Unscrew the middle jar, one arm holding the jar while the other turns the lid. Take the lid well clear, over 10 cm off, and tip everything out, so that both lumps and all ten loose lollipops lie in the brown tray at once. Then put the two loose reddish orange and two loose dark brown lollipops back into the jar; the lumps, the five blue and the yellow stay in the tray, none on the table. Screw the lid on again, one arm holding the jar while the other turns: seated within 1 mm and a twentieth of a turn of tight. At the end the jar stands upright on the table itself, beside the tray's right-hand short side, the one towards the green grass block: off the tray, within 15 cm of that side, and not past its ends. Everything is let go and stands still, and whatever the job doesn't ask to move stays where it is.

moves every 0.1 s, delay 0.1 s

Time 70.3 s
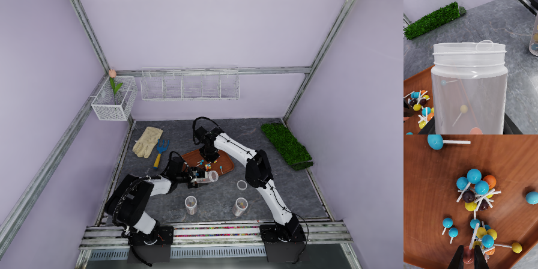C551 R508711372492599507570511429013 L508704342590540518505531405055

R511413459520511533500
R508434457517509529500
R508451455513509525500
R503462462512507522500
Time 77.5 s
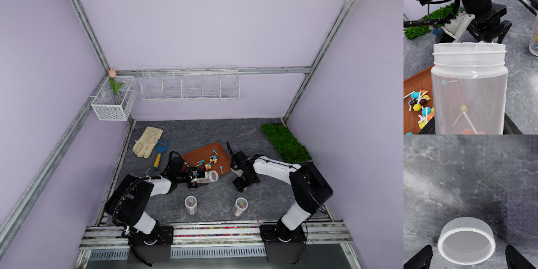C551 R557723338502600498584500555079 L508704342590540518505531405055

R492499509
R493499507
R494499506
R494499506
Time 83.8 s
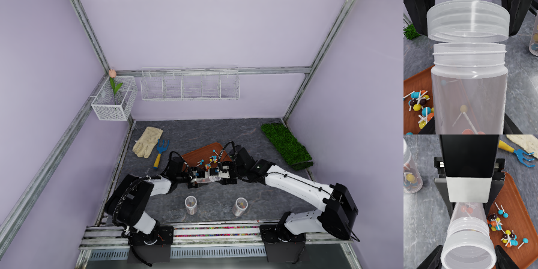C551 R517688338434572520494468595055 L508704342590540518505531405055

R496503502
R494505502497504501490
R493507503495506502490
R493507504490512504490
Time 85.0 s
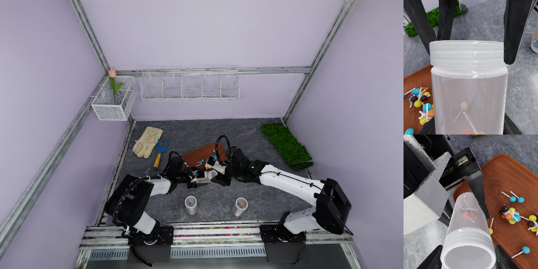C551 R513691339434572520535506593056 L507705342589541519506531405055

R499502502458544514490 L502497499
R501501502452550516490 L502497499
R501501502448555517490 L502497500
R502501501447556518490 L502497500
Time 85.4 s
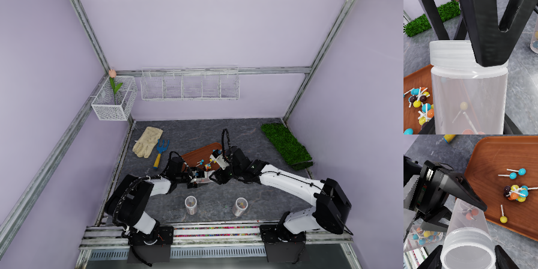C551 R513691340434572520562537569055 L507705342589541519506530405055

R503500501448555517490 L501498500
R503500501453551516490 L501498500
R503500501457546514490 L501498501
R503500501467537511490 L501498501
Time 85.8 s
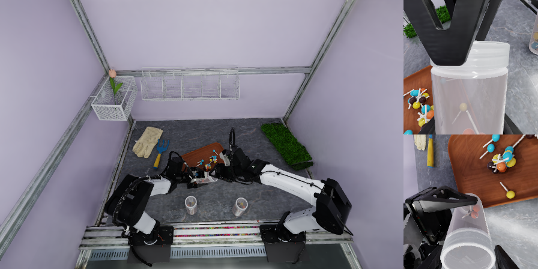C551 R514692340434572519574567500055 L507705342590540518505530405055

R502500501475528508490
R504499501484519505490
R505497501491512503490
R505497501495508502490
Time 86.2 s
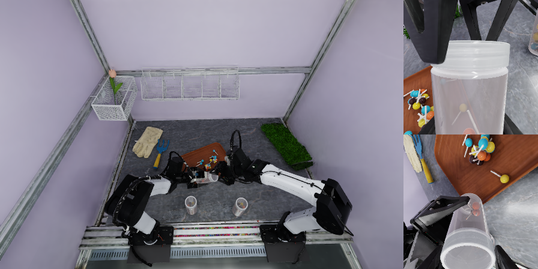C551 R514692339434573519565568467055 L507705342590540518505530405055

R505497501497506502490
R504497501497506501490
R504497501497505501490 L499500502
R504497502497505501490 L499500502
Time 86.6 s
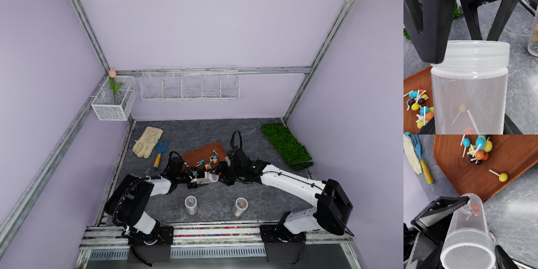C551 R515692339434572519565568465055 L508705341590540517505530405055

R504497502497505501490 L499500502
R503497501497505501490 L499499502
R502498500498504501490 L499500503
R502498501498504501490 L499500503
R502498502498504501490 L498500504
R501498502498504501490 L498500504
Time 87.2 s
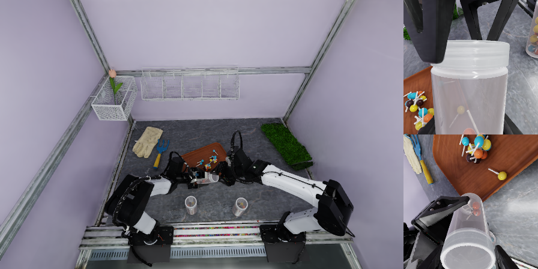C551 R515691339434573519564568464055 L508705341590539516505529404055

R501498502499503501490 L498500504
R501498502499503501490 L499500504
R501498503499503501490 L499500504502498501490
R500498503 L499500504502498501490
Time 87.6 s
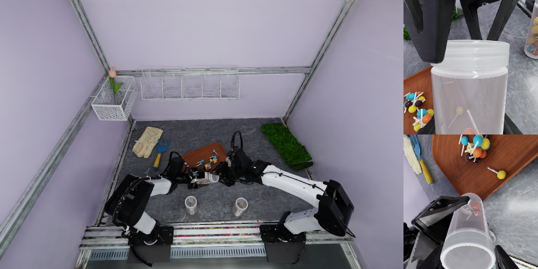C551 R515691338434573519564568464055 L508704340591539515504529404055

R500498503 L499500504
R500499502 L499500503
R500499502 L499500503502499501540
R500499502 L499500503502499501540
R500499501503498500490 L499501499499500500526
R498499499508492498490 L498506492495501500500
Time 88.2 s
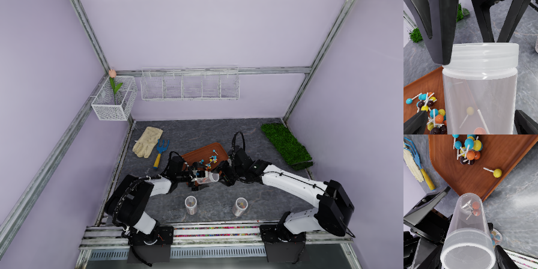C551 R516691339434572520558566451055 L508703344590538521507536407093

R498499499509490497490 L498509490493502501500
R498501499509490497490 L498509490493502501500
R499501499509491497490 L494510484491504502500
R499501499508491497490 L490510479490505502500
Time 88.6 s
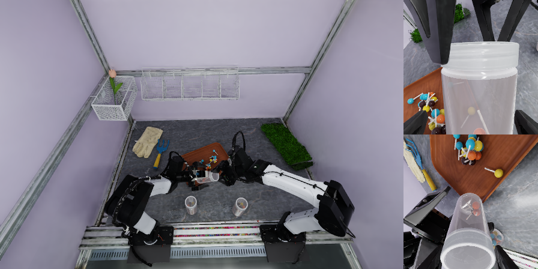C551 R516691339434572520557566452055 L508703343590539521506535407093

R506501494505491495490 L481506475491507501500
R513502488501491494490 L475502471491507501500
R524498485498491491490 L469496472492507500500
R532494483497491490490 L467492472493506499500
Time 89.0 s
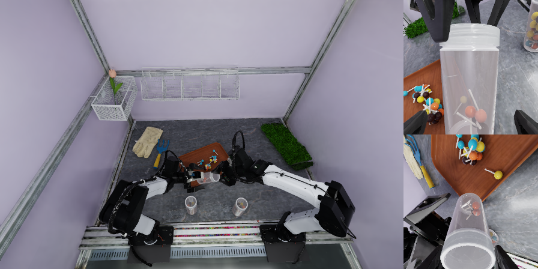C551 R517691338435573519562566458055 L502702340590541517504531405093

R539491493496491487490 L469490478495505499500
R542488500496490484490 L474489484497503498500
R546491513495489479490 L482488494499502498500
R550500520493488474490 L488487502501500498500
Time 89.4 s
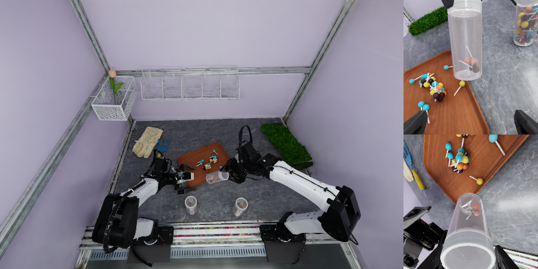C551 R527687339441579517569560459055 L492699337589541517505530405093

R558510531489489468490 L495490501
R565514537487489464490 L499493499
R566513543487491464490 L501495496499502498500
R564512545488492465490 L502496497499502498500
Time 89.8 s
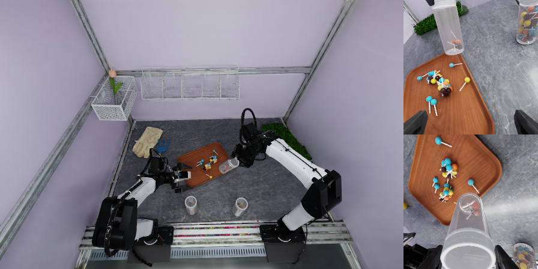C551 R543684358464593512583538460055 L488697338589541520506532405093

R556513539488493469490 L502495497499502498500
R550514534488494473490 L502496497499502498500
R540516525487495479490 L501496498
R532518520487496483490 L501497499
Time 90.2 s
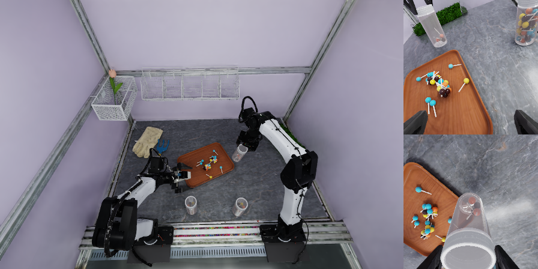C551 R557686378489599509590514460055 L488697338590540519506532405093

R520522514487497488490 L501498499
R511525511487497492490
R506525505489498495490
R504523502492498497490
